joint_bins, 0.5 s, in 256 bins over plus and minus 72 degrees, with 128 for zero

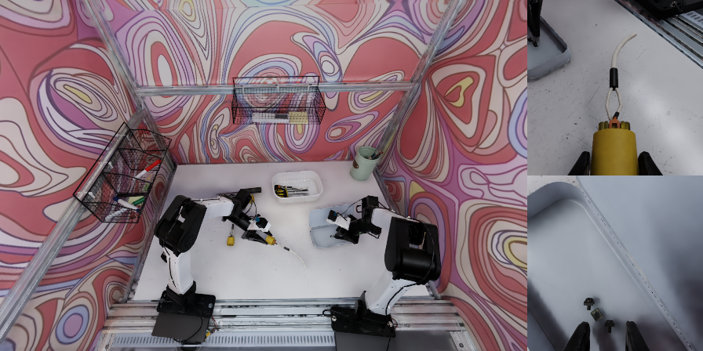R joints -8 101 54 -37 -29 -77, 314 -266 25, 16 47 -87, 94 -34 -1, 25. L joints -24 110 62 -37 61 87, 243 34 77, -31 -82 -48, -92 38 -5, 31. Camera -134 -10 897, 65 8 -75, 9 -100 -3

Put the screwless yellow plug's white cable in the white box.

131 119 134 110 130 133 69 128 128 128 128 128 128 0
